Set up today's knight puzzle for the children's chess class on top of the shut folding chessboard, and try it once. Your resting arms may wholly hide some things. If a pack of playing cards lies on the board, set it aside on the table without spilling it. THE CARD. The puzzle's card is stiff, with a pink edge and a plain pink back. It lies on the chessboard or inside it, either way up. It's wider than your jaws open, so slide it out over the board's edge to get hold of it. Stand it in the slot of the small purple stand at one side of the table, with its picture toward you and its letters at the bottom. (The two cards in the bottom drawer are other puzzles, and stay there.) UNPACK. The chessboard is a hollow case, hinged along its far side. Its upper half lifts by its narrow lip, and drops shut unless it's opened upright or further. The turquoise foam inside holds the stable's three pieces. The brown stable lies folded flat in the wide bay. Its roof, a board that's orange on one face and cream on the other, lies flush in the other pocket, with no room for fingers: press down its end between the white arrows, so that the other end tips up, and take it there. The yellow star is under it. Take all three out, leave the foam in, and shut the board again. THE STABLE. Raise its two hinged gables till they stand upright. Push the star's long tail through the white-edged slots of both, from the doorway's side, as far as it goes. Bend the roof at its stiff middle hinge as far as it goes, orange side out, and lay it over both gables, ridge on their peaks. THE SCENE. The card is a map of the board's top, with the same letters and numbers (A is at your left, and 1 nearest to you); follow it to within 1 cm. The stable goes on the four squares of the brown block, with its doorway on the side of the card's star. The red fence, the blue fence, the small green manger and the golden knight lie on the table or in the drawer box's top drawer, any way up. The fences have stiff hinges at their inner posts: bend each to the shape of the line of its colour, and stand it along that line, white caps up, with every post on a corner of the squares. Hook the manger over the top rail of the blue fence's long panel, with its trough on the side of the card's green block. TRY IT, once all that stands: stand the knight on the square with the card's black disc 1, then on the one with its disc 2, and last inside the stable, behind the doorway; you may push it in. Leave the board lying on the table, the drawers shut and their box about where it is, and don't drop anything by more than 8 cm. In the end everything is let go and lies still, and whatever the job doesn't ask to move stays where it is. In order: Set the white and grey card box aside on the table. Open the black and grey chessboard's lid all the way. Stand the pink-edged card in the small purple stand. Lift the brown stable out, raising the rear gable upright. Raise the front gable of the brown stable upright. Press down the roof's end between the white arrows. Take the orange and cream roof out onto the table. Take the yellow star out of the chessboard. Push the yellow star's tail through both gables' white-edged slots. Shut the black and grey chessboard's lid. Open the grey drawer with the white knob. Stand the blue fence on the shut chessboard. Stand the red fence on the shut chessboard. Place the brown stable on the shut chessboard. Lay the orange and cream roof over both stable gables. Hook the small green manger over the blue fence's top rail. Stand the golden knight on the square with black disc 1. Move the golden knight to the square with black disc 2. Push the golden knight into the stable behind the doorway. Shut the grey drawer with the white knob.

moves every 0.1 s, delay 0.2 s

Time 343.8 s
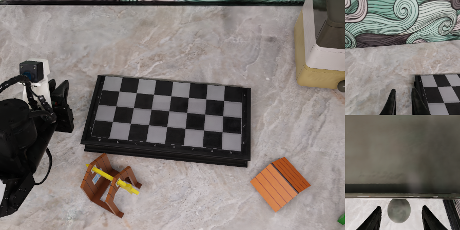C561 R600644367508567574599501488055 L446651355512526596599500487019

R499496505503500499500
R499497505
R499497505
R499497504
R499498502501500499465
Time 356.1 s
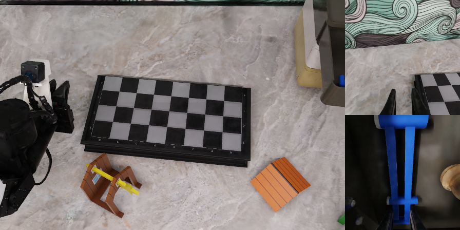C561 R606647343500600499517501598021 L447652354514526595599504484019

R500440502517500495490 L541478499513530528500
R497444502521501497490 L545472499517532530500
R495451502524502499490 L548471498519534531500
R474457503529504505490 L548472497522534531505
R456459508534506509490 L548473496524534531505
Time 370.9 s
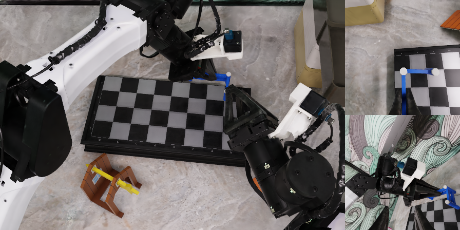C561 R527627333467489594552581528035 L523659360560580498487508401004

L500514493494499503497
L502508495496499502496
L502506496496499502496
L502506495496499501497
L502506496497499501496
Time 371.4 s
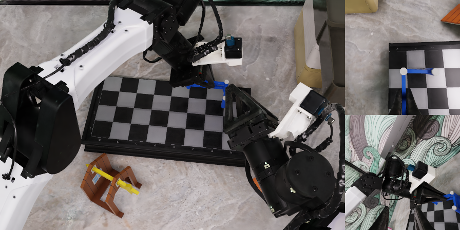C561 R527627333467489594552581528035 L523663359557582496488503401004

L502506495497500501496
L502506496497500501497
L501506496
L500504498
hold
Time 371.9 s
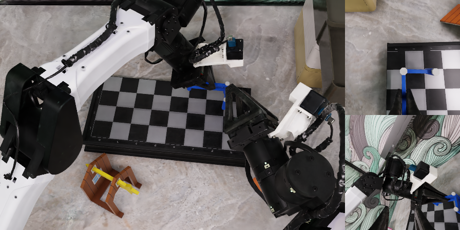C561 R527627333467489594552581528035 L523665358556583494488500401004

L501497501
L501497501
L501497501
L501498501
hold
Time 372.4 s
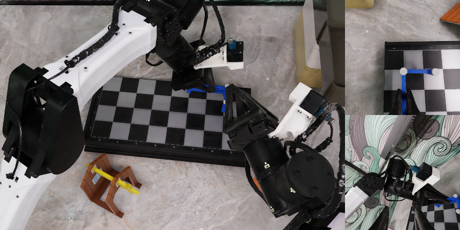C561 R527627333467489594552581528035 L523665358556583493489500401004

hold
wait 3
L500505499
L501509498
L501512498
L501513497
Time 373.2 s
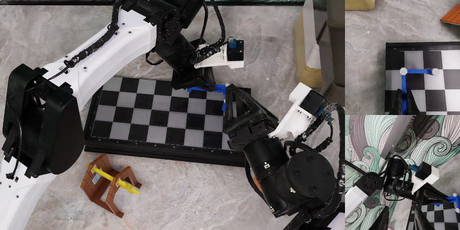C561 R527627333467489594552581528035 L523665358556583494489500401004

L502509499
L502506500
L502503500
L502503499
L502502499
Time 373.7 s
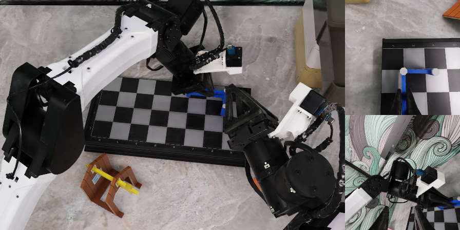C561 R527627333467489594552581528035 L523669358555583493489499401004

L502500499
L502499499
L501499498
L501499498
L501499498
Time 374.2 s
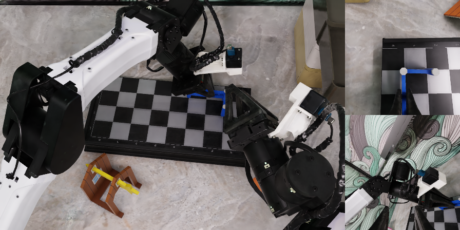C561 R527627333467489594552581528035 L523670358556583493489500401004

L499499498
L498499498
L498498498
L498499498
L498499498
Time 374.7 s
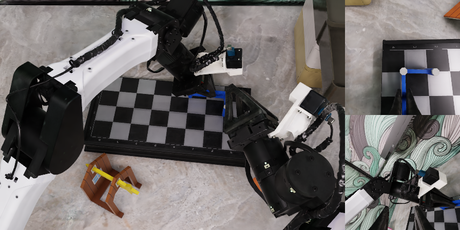C561 R527627333467489594552581528035 L524670358557582493488500401004

L498499498
L498499499
L498499499
L498499500
L498499500500500501519
L499499500500500501519
L499498501500500500514
